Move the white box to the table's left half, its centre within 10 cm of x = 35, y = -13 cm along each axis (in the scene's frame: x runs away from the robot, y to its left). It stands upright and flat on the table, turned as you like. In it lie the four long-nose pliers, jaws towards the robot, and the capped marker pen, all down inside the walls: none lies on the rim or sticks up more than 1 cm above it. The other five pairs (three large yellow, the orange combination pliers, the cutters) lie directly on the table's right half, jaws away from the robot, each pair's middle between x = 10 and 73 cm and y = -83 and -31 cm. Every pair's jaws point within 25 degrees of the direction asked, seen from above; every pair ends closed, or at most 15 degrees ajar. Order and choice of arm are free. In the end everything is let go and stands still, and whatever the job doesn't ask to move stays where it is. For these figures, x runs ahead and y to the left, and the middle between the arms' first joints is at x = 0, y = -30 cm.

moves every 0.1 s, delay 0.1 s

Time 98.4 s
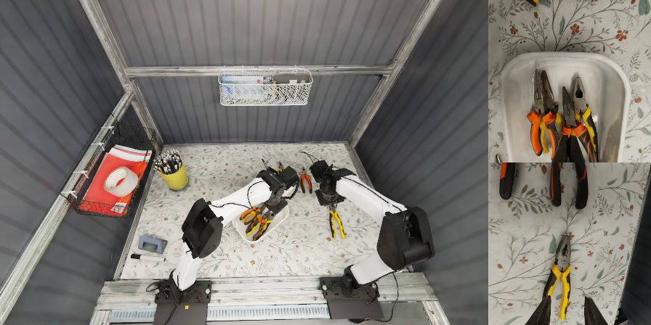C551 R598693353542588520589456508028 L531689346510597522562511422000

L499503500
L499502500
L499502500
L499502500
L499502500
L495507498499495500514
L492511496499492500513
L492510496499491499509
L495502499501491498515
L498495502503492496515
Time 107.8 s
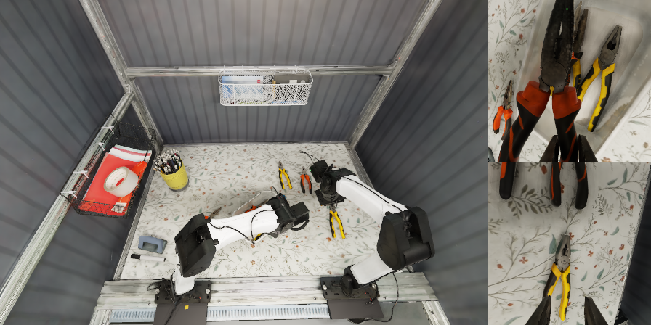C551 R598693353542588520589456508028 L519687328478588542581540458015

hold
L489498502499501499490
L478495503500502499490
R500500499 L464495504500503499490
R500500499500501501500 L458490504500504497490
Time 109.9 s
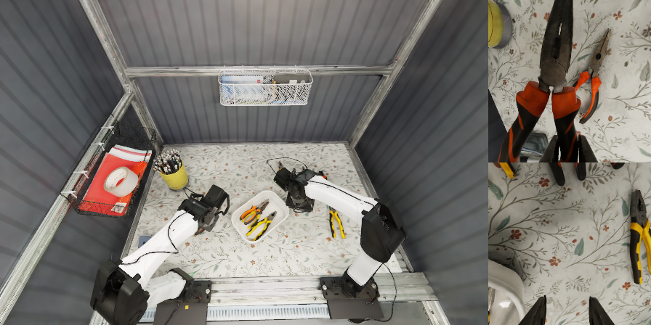C551 R561694346528594517590480461039 L459687332472588539581543461015

R459496486501519509500 L510501502502505495490
R458497485501520509500 L510501502502504494490
R461497486500519508500 L509501502502504494490
R461498485500518508505 L508501501501504495490
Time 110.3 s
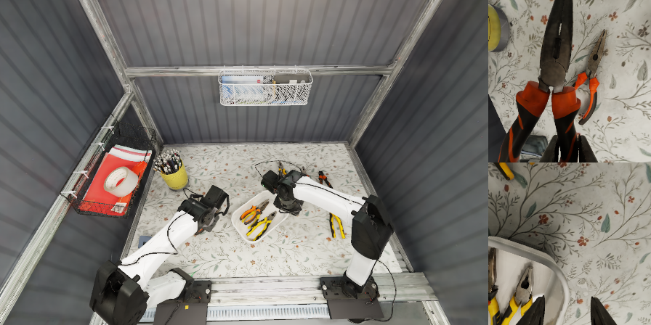C551 R549694344523596516584488447039 L460687332474588540581542460015

R465497486499518507505 L506500501501502497490
R468497487499516506500 L503500501
R473497488498513505500
R479498489498510503500
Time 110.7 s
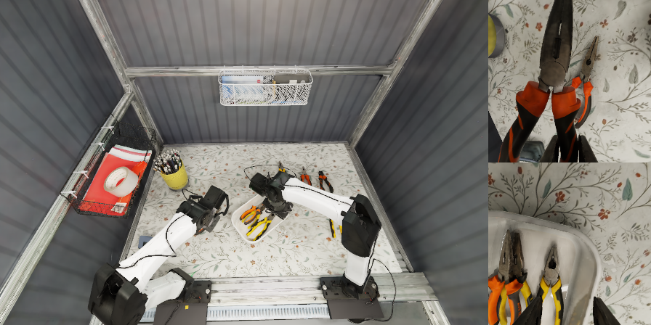C551 R536694341518597515574497433044 L462687332478588541582540458015

R483498490498508502500
R485497491498506501500
R487497491498504501500
R488497491498503501500
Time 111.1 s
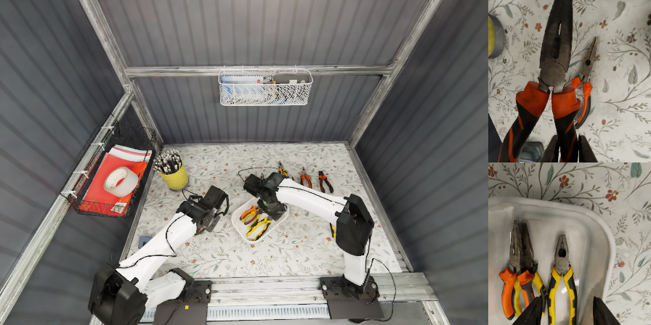C551 R532694340516598514570499428044 L462687332478588541582540458015

R490498491498502501500
R489498492498502500500
R489498493498502500500
R491497493
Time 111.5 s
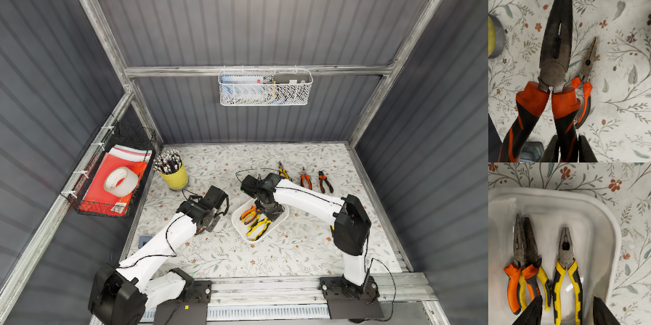C551 R529694340515598514567500426044 L462687332478588541582540458015

R496498493
R498497493
R499497493497499499500
R498497493497499499500
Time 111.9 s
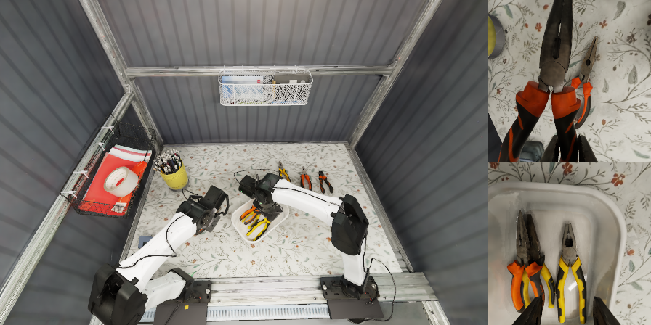C551 R528694340515598514566501425044 L462687332478588541582540458015

R498497494498498499500
R499498495
R500500496
R500500498
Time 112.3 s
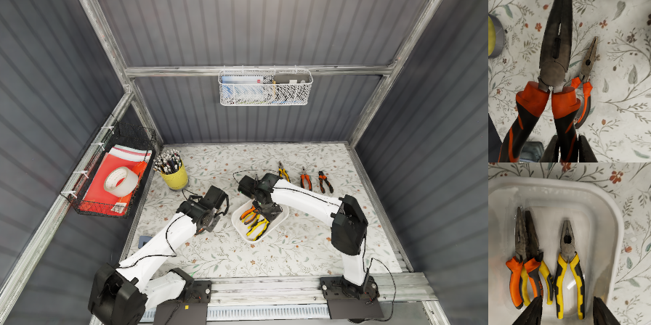C551 R528694338515598513566500425044 L462687332478588541582540458015

hold
hold
hold
hold
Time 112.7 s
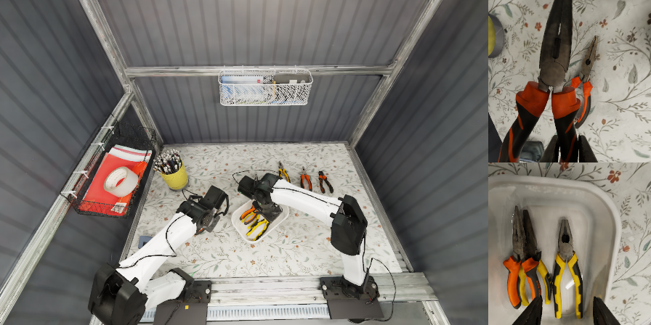C551 R528694338515598512567499425044 L462687332478589541582540458015

R497511506501497502500
R494522512502494504500
R496537513502495504505
R500546512502497503505
R501536512502500502500
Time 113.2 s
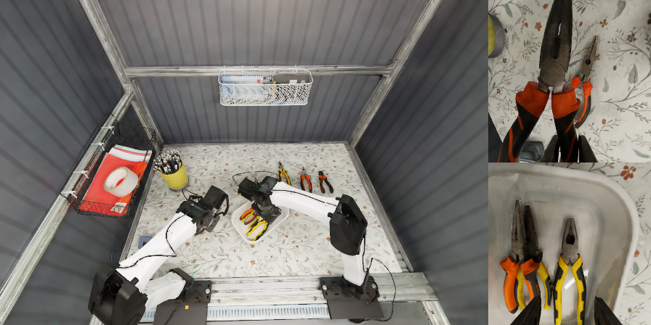C551 R527702339514598513570499429048 L461687332478589541582540458015

R501535513502500503500
R501535514503500503500
R506538511502501502500
R508538509501501500500
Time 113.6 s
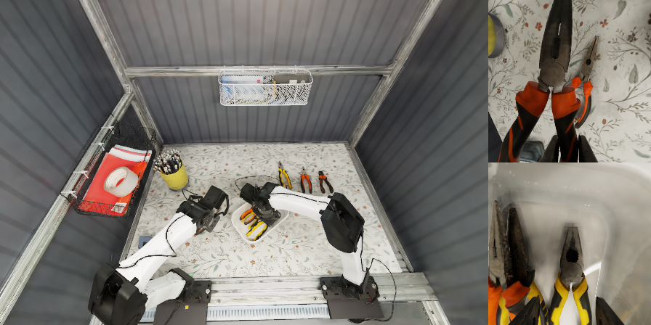C551 R528711340513598513571500429048 L461687332478588541582540458015

R507525506500501500500
R507512504500501499500
R508505501
R507503501
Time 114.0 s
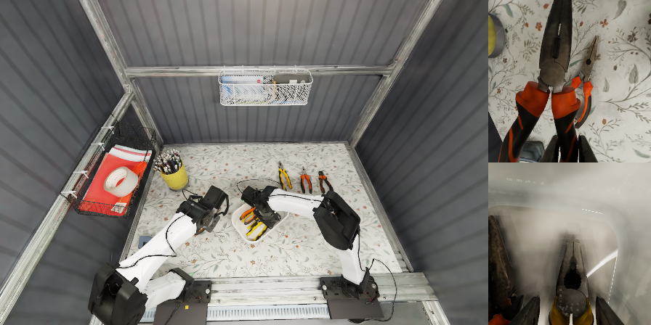C551 R529717341514598513570499429048 L461687332478588541582540458015

R507503501500501499460
R507503501500501499460
R506503502500501500463
R506503502500501500463
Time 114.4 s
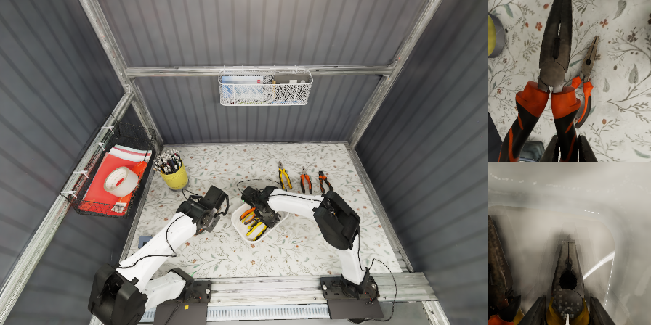C551 R529717341514598512570499429037 L461687332478588541582540458015

R506503502500501500463
R509492499499501498490
R511481496498501497490
R515461493497501495490
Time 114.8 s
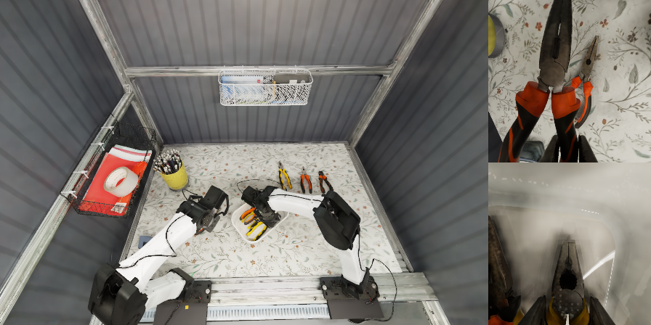C551 R529717341514598512570499429037 L461687332478588541582540458015

R519441490495500493490
R507429498500500498490
R494424506505499505490
R493441506506500506490
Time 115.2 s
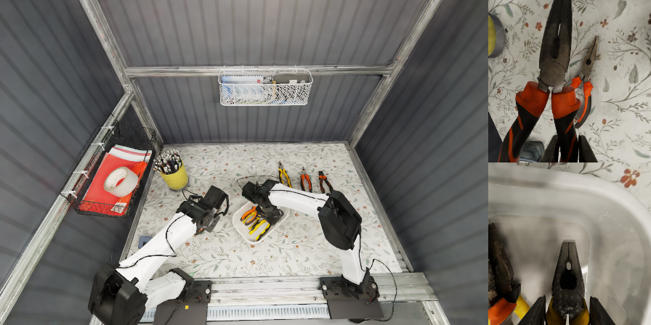C551 R532707340519598508569492428037 L461687332478588541582540458015

R497460502504500504490
R502476498
R502481498
R500481500
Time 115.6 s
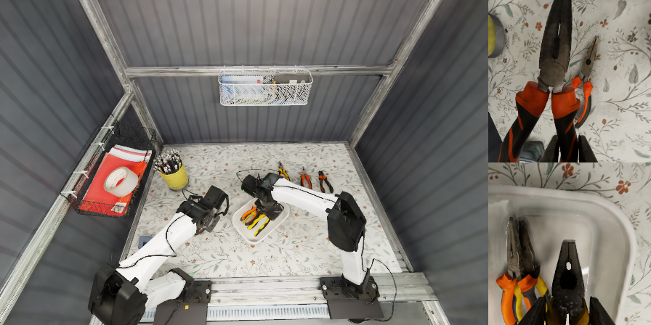C551 R531699341516598510569496428037 L461687332478588541582540458015

R499481501503500502490
R498482501503500503490
R497484502503500503490
R498489502503500502490
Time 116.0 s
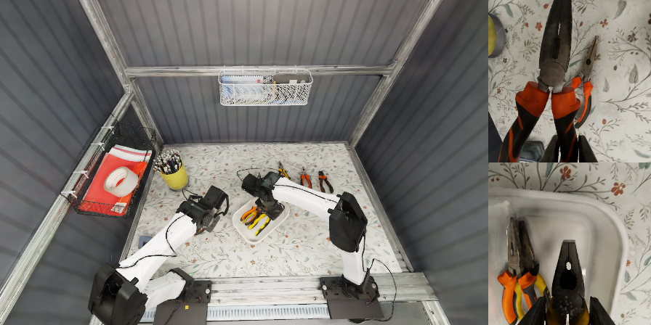C551 R531697341516598510569496428037 L461687332478588541582540458015

R499496501
hold
R501503501
R501503501
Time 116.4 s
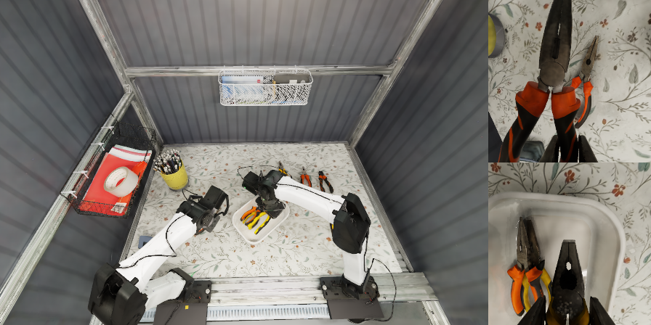C551 R531694342514598512569499428037 L461687332478588541582540458015

R501503501
R500503501
R500503501
R500503500
R500503500
R500503500
R500503500
R500503500
R500503499
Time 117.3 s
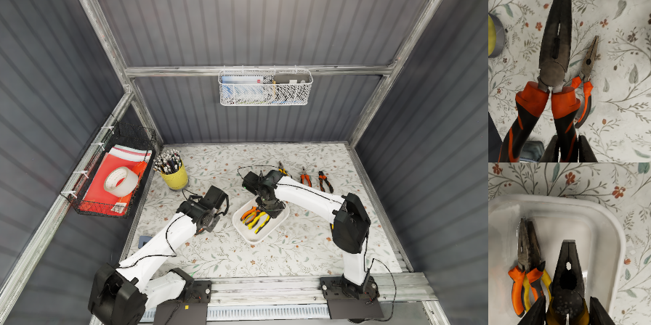C551 R531694342514598513569499428037 L461687332478588541582540458015

R500502499
hold
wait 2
R509501503499492500490
R518500506499485501490
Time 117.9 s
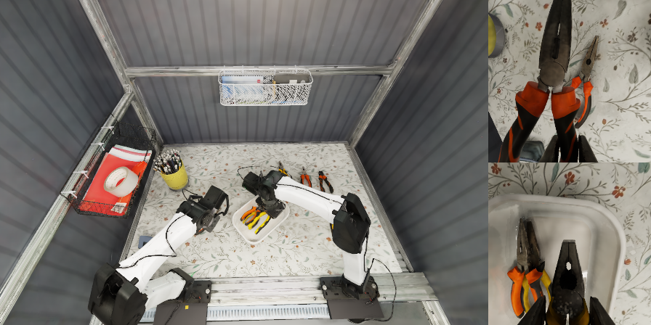C551 R531695342514598513570499428037 L461687332478588541582540458015

R531498507499480501490
R539489510500478503490
R532485511501481504490 L501500500
R530487511501478505490 L512502498497501497490
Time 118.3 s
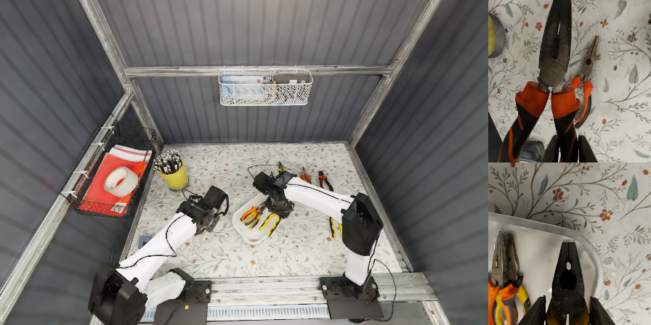C551 R544696343515598512580495440037 L461687332478588541582540458015

R531492510501476504490 L524503496495502494490
R527496507500478504490 L526503495494502493490
R526497508500478504490 L536500496493503490490
R522498510501477505490 L542498497492504489490
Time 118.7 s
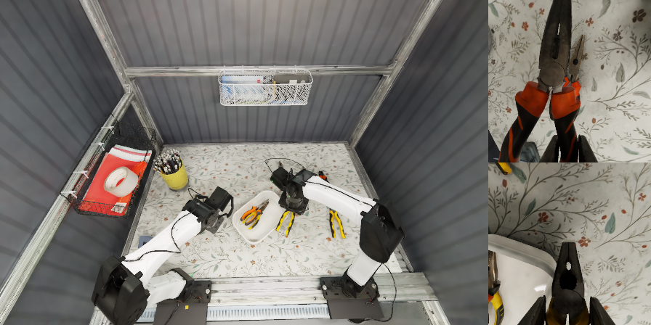C551 R554695345513598513588495453037 L466689331480591537581536455015

R523501510501477505490 L549499497491505488490
R526505510501477504490 L553501495490506487490
R526509511502476505490 L552501494490506487490
R525512511503476505490 L551500494490507487490
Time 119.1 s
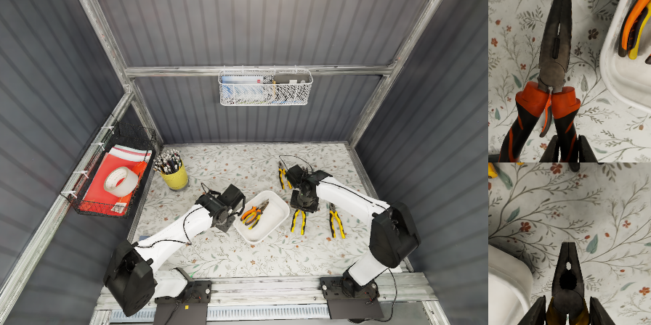C551 R567698346510599513596494472037 L481690331492595530581524447015

R523516513504475505490 L552499494490507487490
R521519516505475505490 L553499494490507486490
R518520518506475506490 L553499494490507486490
R510520519507480506490 L554499494490507486490
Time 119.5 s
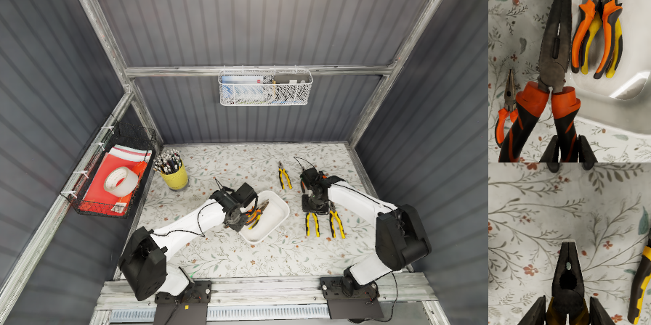C551 R578707347507599512599494490037 L495691329502597522579512439015

R501520520508485506490 L555499495491507485490
R494520520509490506490 L556498495491508485490
R493519516506493506490 L556501496492508485490
R493519510503496505490 L556503498493508485490
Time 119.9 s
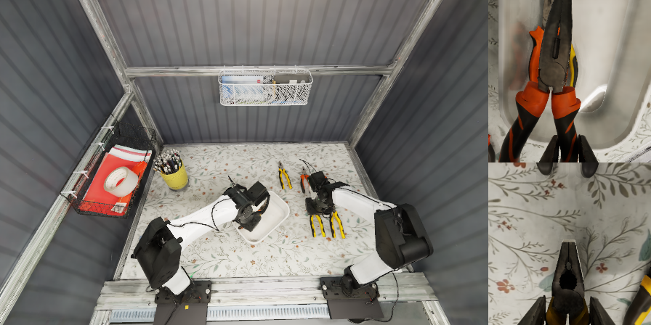C551 R581713349504598517600496500037 L509692329513598515575500434015

R495517507501498504490 L555505499494507484490
R495511505501498504490 L542517501496505487490
R495507503500498504490 L530527504499503489490
R495503503500498504490 L520528505501502492490
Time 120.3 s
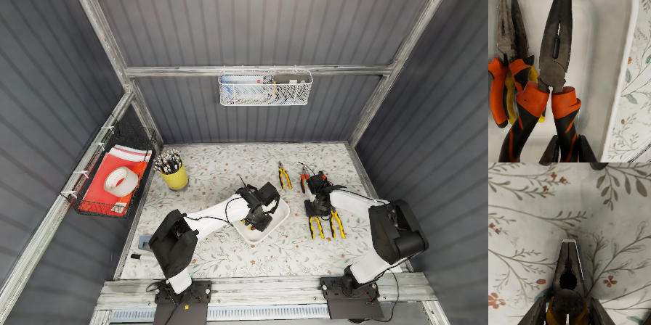C551 R581717349504599517600496500037 L520697329521597511572492431015

R495502504500499504515 L512533500499502495490
R495502504500499504515 L509534498498502496490
R495503503500499504514 L507530497498502497490
R496503503500499504500 L505526496497502498490
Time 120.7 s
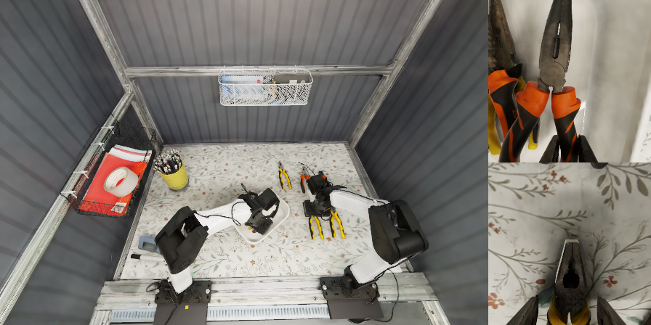C551 R581717349504599517600496500051 L520708330522597511572492431015

R497493497498499504500 L506515496497502498490
R498483491497499502500 L505509497497502498490
R498468492497499502500 L504506497498502498514
R497455496499499503500 L504505497498502498510
